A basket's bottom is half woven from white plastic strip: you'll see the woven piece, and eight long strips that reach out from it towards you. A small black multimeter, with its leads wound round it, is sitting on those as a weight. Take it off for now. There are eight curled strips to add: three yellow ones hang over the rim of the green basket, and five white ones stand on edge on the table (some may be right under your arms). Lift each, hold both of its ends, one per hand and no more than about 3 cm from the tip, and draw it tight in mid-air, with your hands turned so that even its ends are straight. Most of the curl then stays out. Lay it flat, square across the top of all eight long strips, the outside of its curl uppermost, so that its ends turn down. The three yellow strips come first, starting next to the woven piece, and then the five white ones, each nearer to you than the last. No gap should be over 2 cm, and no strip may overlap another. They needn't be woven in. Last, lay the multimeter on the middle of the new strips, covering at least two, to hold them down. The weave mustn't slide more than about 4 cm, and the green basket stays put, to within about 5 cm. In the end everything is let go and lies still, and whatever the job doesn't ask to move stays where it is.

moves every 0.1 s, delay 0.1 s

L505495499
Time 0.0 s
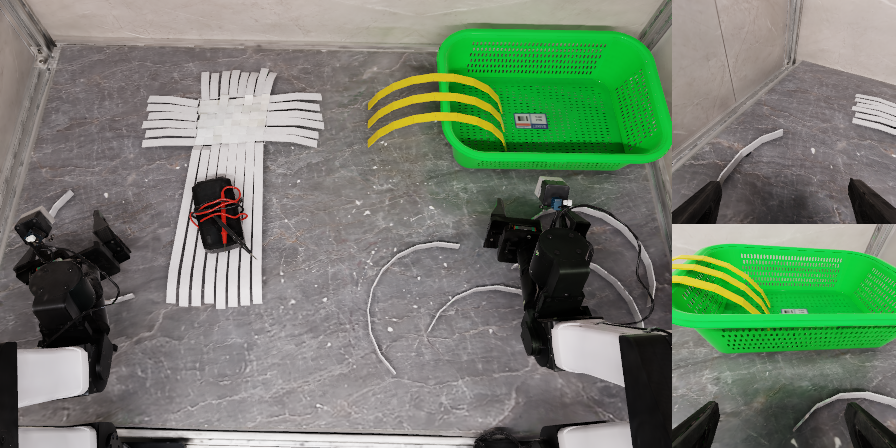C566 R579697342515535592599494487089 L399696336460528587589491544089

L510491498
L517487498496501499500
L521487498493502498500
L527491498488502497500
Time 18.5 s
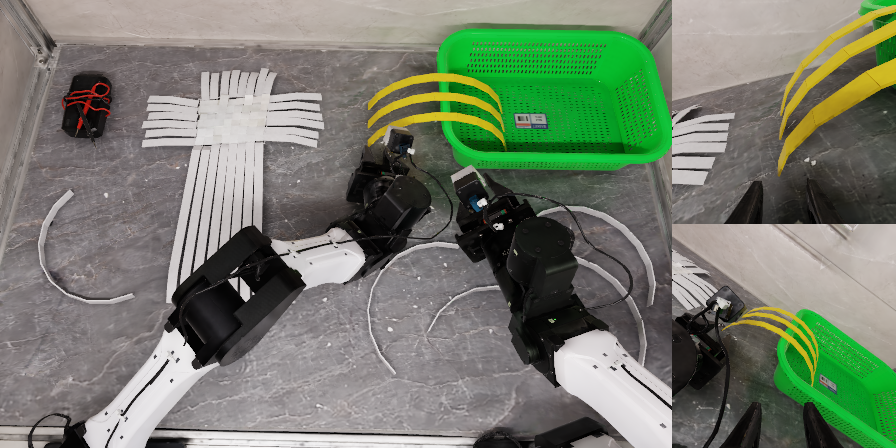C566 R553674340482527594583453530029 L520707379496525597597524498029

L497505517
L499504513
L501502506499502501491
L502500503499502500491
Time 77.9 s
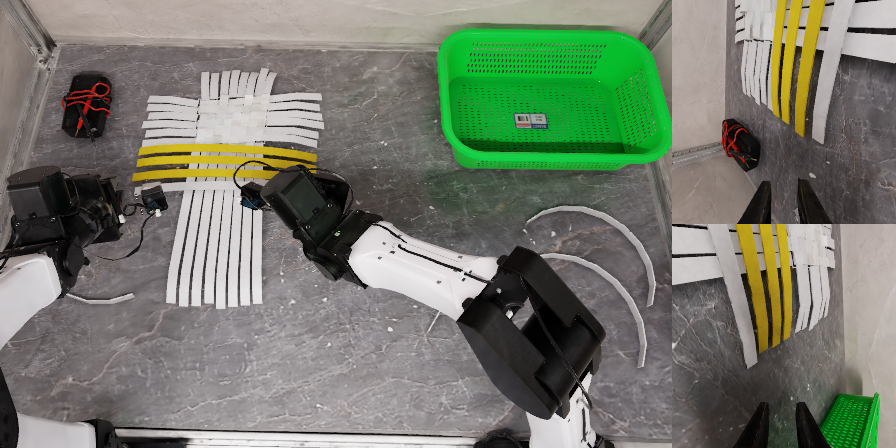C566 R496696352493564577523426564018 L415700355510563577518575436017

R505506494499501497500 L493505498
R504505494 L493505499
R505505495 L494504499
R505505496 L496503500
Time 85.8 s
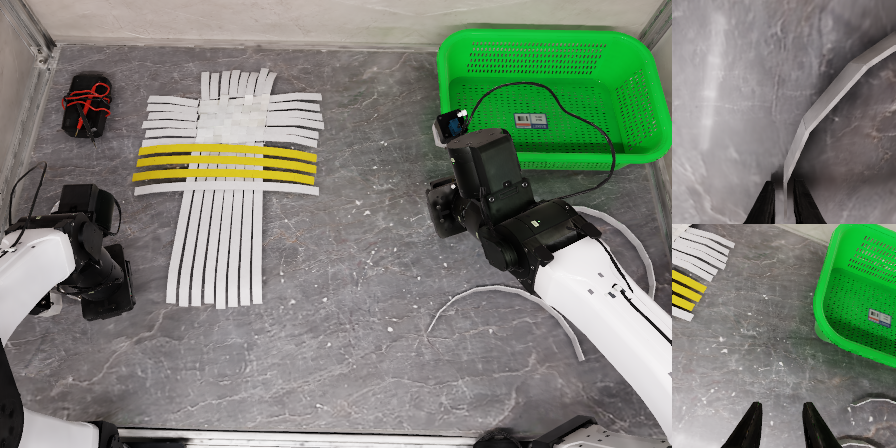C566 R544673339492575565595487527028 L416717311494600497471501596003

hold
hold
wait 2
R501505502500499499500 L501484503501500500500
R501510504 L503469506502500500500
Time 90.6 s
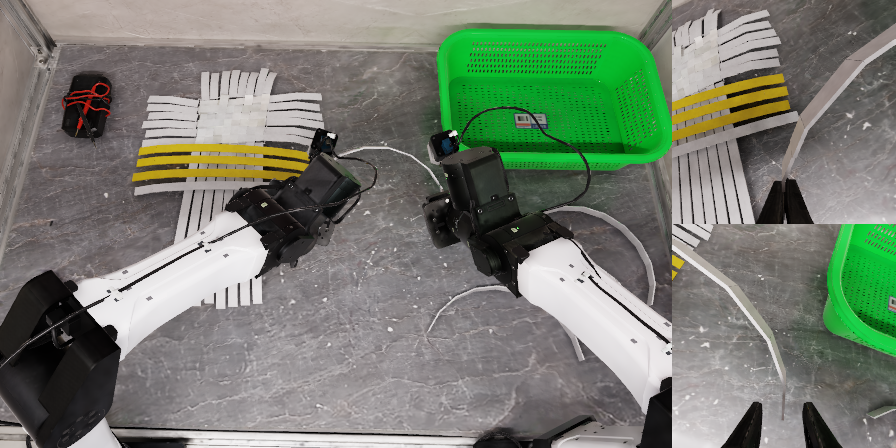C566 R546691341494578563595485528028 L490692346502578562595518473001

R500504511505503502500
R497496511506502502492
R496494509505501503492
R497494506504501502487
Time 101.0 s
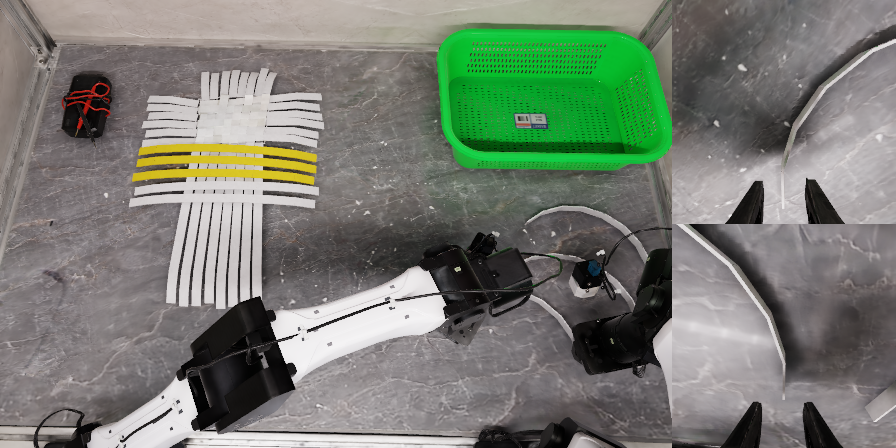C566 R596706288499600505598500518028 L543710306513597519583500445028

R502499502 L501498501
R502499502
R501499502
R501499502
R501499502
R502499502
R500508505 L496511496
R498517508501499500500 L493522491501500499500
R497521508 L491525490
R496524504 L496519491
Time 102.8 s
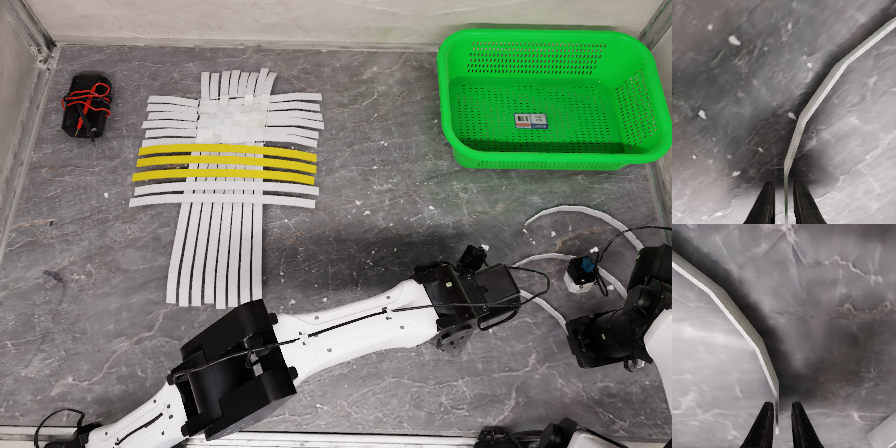C566 R597711291500600508598498518011 L541716303513597520584500445012

R497506496498500501489 L500501498500500500489
R498504497499500501489 L500501498500500500489
R499502499 L500501498
R499502499
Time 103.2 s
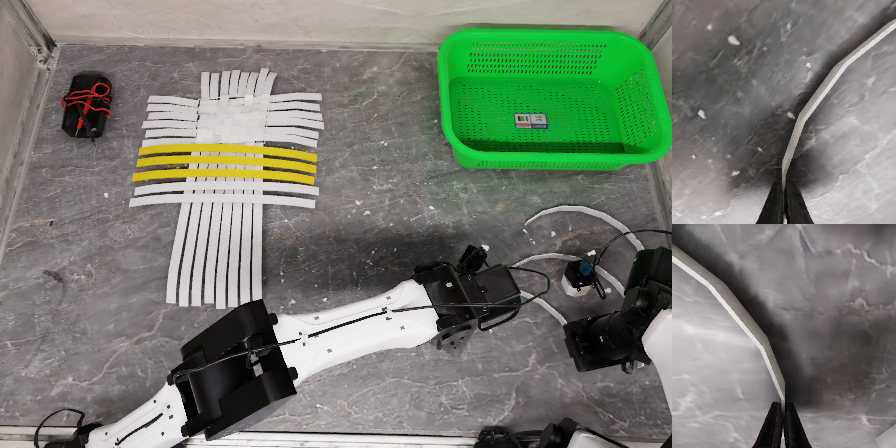C566 R596712290499600507598499518001 L541716303513597520584500445001

R499502499
R499502499
R494490505502497500500 L489497506503502500500
R488479511505494499500 L478492513505503500500
R470467521511488498500 L456480522511506500500
R457457531516486497500 L442469530516508500500
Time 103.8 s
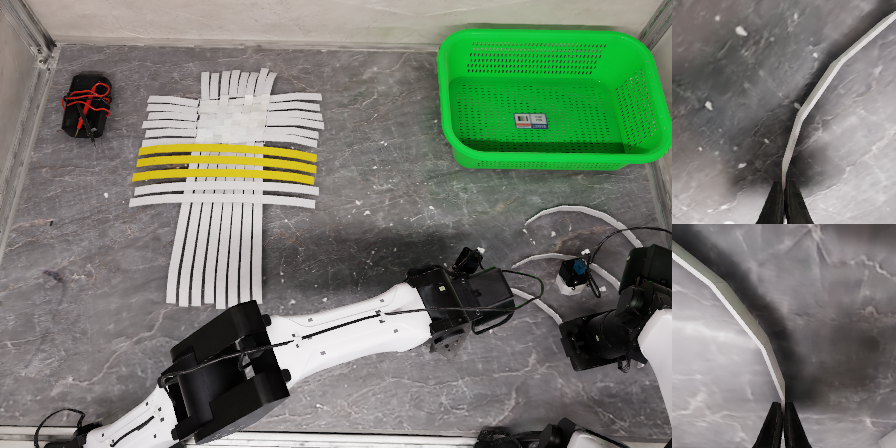C566 R592710291499600508597499525001 L536714303514596523582502443001

R446453544521486496500 L430465539519509500500
R443454552523490497500 L428467544520509500500
R441461551520494497500 L427476546519510502500
R441467551518497497500 L429480546518510503500
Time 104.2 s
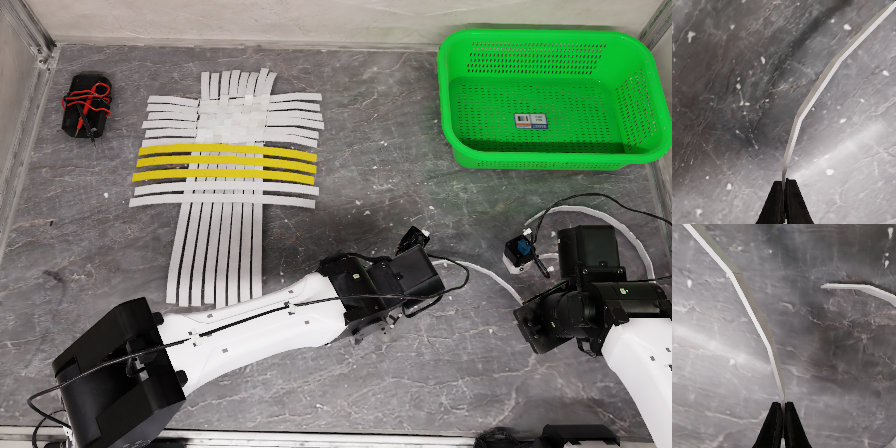C566 R571700302497597525588491546001 L512702313517591537579510439001

R439469554518498497500 L429483545517511503500
R438469557519499497500 L429484543516511503500
R437468557520499497500 L429483543516512504500
R436467558520498497500 L430483542515512504500
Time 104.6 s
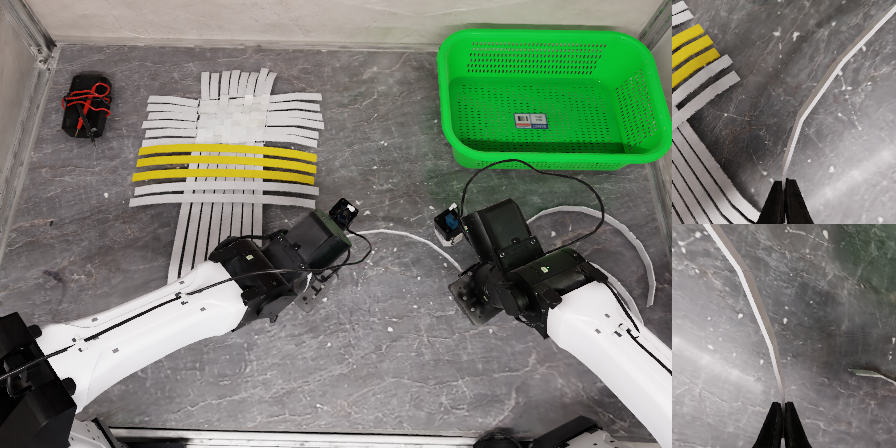C566 R548695315496594535582484555001 L486697325517586549575521437001

R435468558520498496500 L431485542515513504500
R435469557520497496500 L431488540515513505500
R435472556520496495500 L432489540515514505500
R437474554520495494500 L434488540515515506500
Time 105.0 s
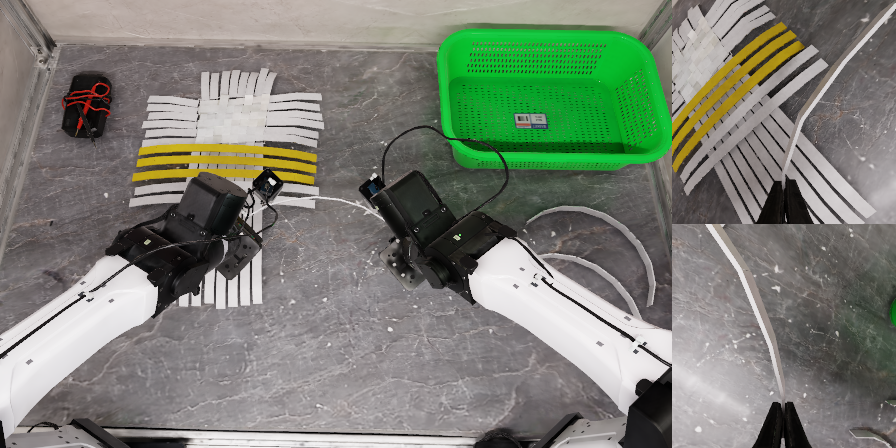C566 R525691328496589546576473559001 L461692338517579559572531437001

R436475554521494494500 L434489540516515507500
R437476554521493493500 L434490540517516507500
R437478554524490490500 L433490539520517509500
R437479554526488487500 L432490540524518510500
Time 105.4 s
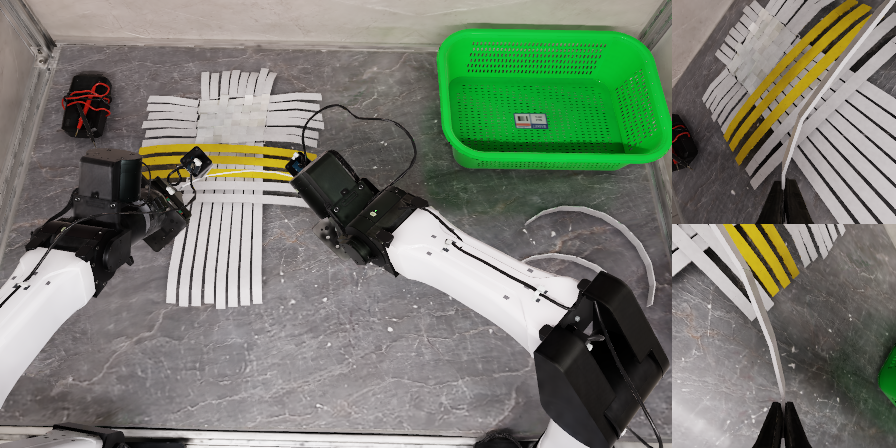C566 R502689342494581558568461562001 L435688349516572568566543438001

R456489541526488485500 L451503528524518511500
R473497529525489485500 L469514516524517511500
R492501517519494489500 L490517507518514508500
R498502512515498494500 L498514506514510505500
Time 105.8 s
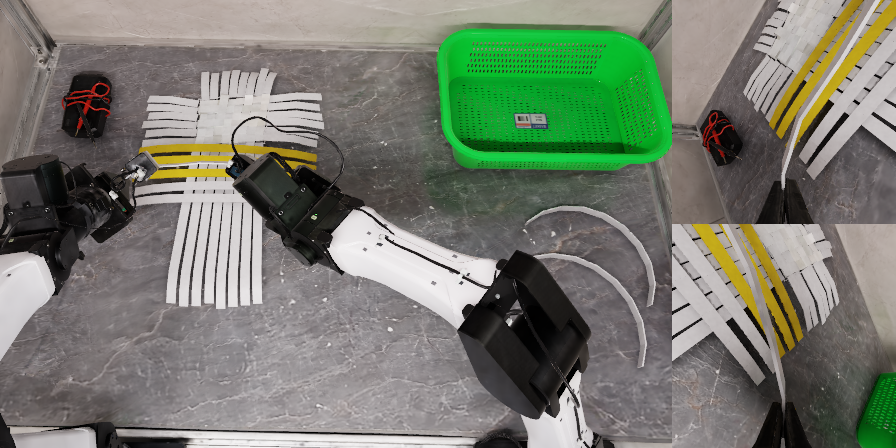C566 R491692349494570571552442562001 L421694352519562576555558439001

R497496511511500498500 L500502509511507503500
R497492509509501499500 L500496509509505502500
R498490509507502499500 L501495508507505500500
R498491508506502499500 L501498506505504500500
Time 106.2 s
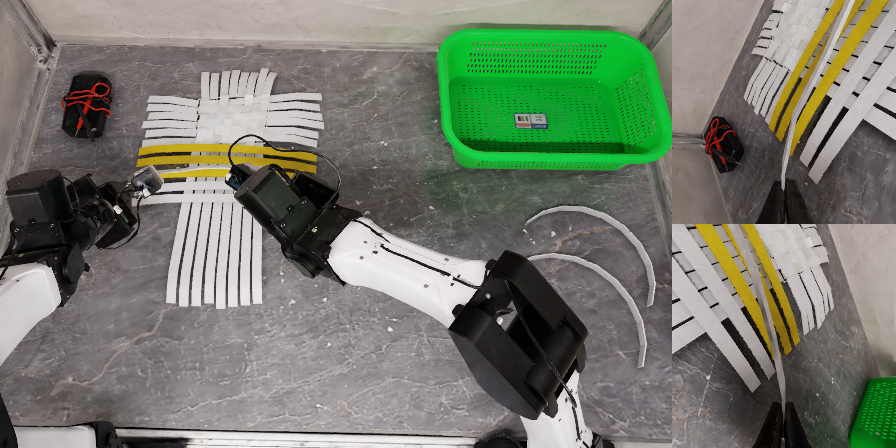C566 R490694350494567574551438560001 L421695354519558579551563442001

R499492507505501499500 L502500504504504499500
R499493507505501499500 L502501504503504499500
R499493506504501499500 L502501502503504499500
R499495505503501500500 L502501501502503499500
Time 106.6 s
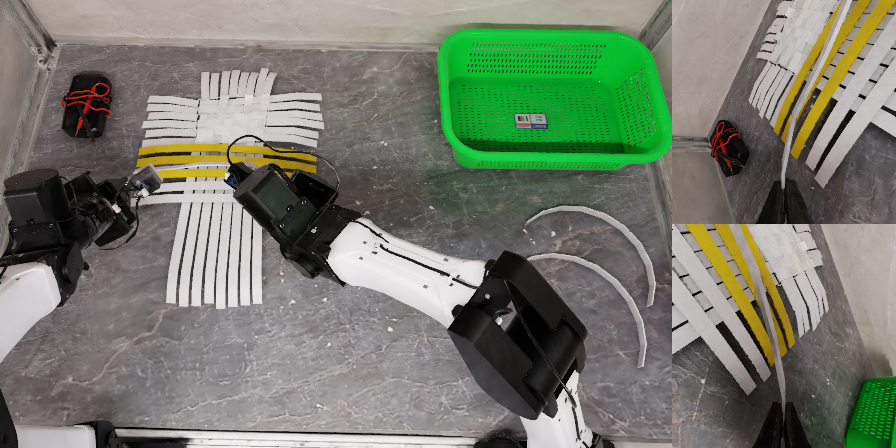C566 R490693350495565576551436558001 L421694355520556580550565442001

R499496503 L503500500
R500496503 L503499500
R500497502 L503499500
R500498502 L503500499
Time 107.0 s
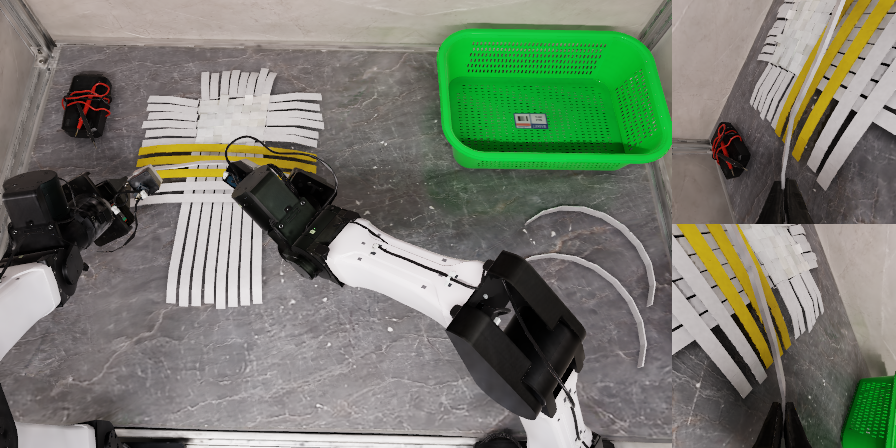C566 R490692351496563577551435556001 L421694355521555581549566443001

L503500499
L502501499
hold
R499501499
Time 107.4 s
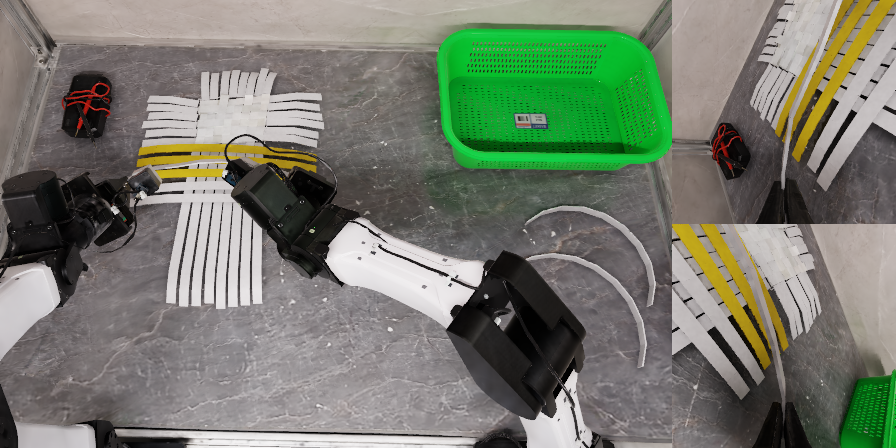C566 R490691351496563578551434556001 L421694355521555581549566443001

R499502499
R499502499
R499502499
R499502499
R499501499
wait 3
R509501497499489482500 L493504495498511518500
R519502494499477463500 L485509491497522536500
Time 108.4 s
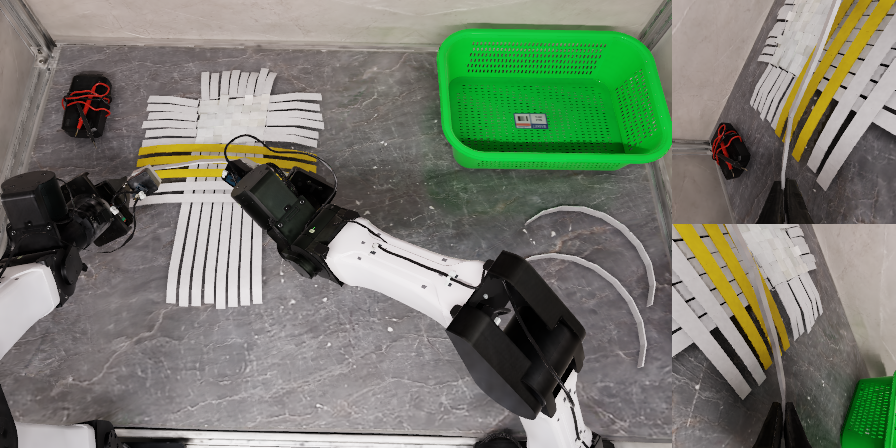C566 R490692351495563577549434557001 L421695355522555581547566442001

R547511493494476446500 L461507493495520550500
R574520493491480435500 L438500499496513557500
R604519492489496435500 L413491502497492552500
R634516491490511433500 L387485501499472547500
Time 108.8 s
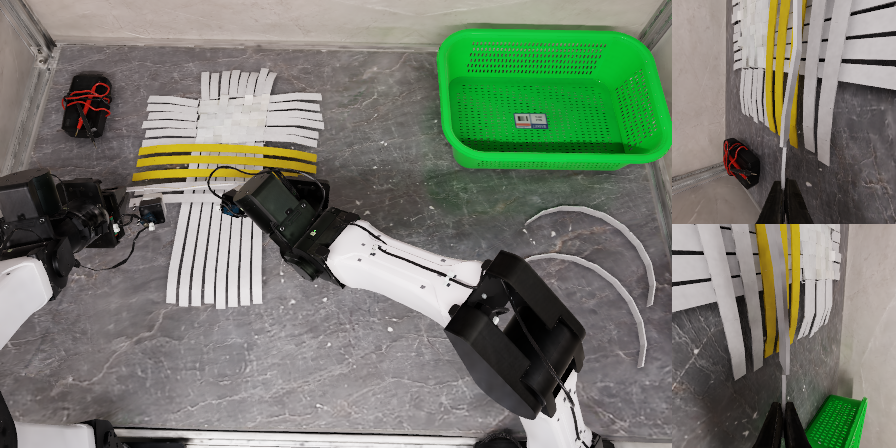C566 R491695349497566575503425566001 L419698352523564573501575434001

R631511494494519443500 L388485502502464537500
R629510494496523449500 L389482504504460532500
R629511495497527453500 L390483503505456527500
R629512495498529455500 L390485502506454524500
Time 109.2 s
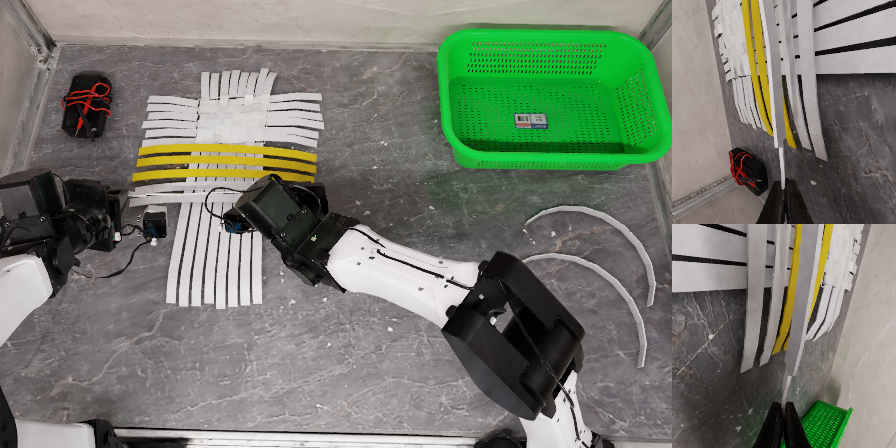C566 R491696349497566575495425566001 L419699351523565572493575434001

R590513497500524473500 L424492504505465513500
R552516498501519490500 L458500506504477503500
R534517497502517498500 L471505505504481497500
R517518497502514506500 L485509504504485492500
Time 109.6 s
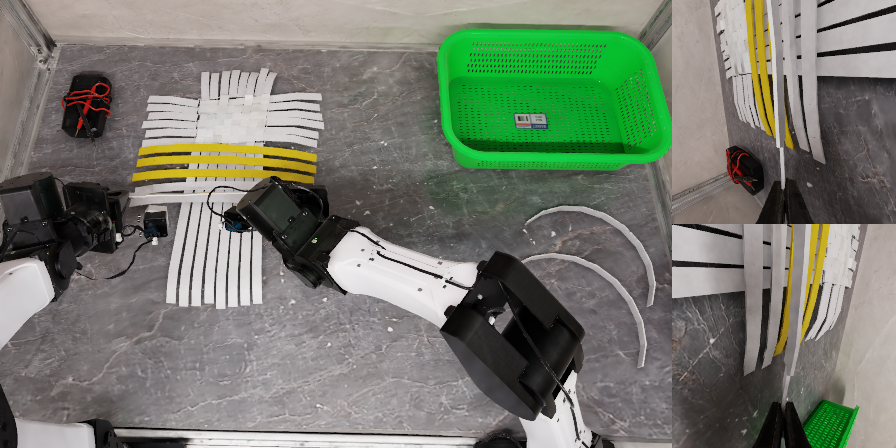C566 R491697348496566575503425566001 L420701351524563574500576435001

R511521495502513508500 L489514501503487491500
R505524493502511509500 L493516500502488490500
R503523492502509508500 L493516499501490492500
R502521493502507507500 L495515498501492494500
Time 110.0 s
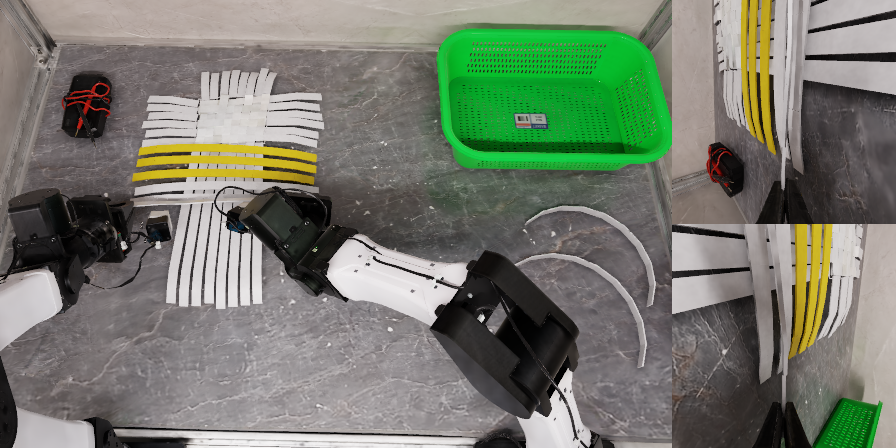C566 R491704347496566575515426566001 L420708349524562575513574434001

R503516495502506504500 L496511499501494496500
R503512495502504503500 L498509499500496497500
R503508496502504501514 L498505500500497498514
R504505497502503500508 L498502500500497498508
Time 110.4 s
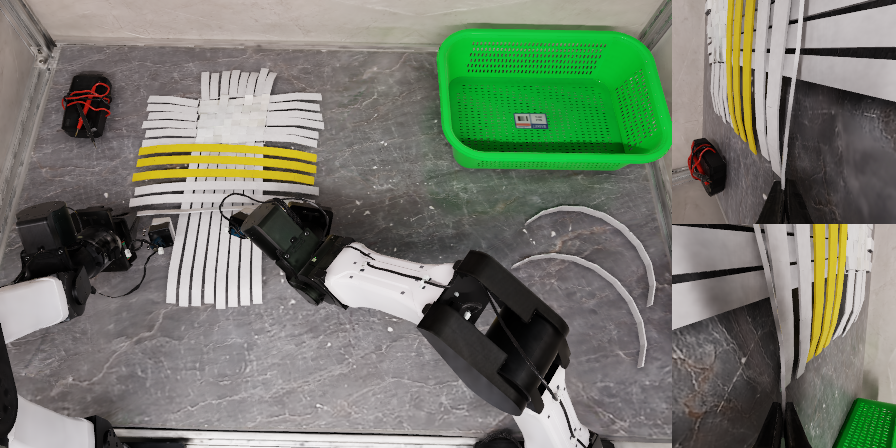C566 R491708346495566575520427566003 L420712348524561575517574435003

R511501499502503500511 L491500502500497499511
R518497500502502501500 L482500504499497501500
R522495495502502500508 L476498499500496501508
R522489491503502501500 L474495495500497502500
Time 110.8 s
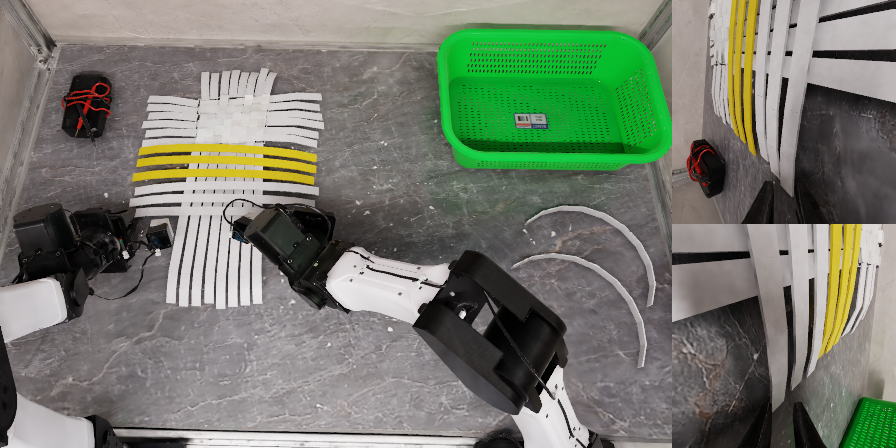C566 R494712344497567574519428566015 L418711347526560576519574435016

R512475490503501502500 L483489492
R504470490503500503500 L491484490499500502500
R500462491504500503500 L495476490
R502459489503500502500 L494474488
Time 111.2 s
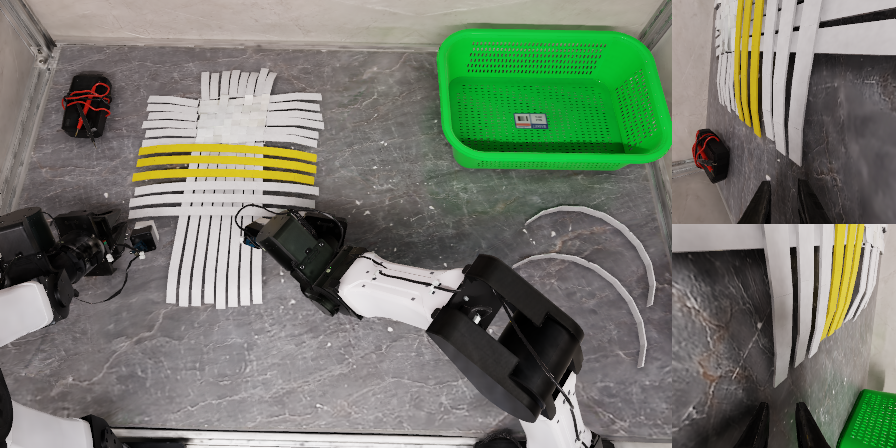C566 R497708342496567575520427566017 L415707345526559576518575436017

R502463488 L493479489497498502500
R504468489 L492483491497497502500
R505476493 L492489496497497502500
R504481496502503501500 L492493498498497502500
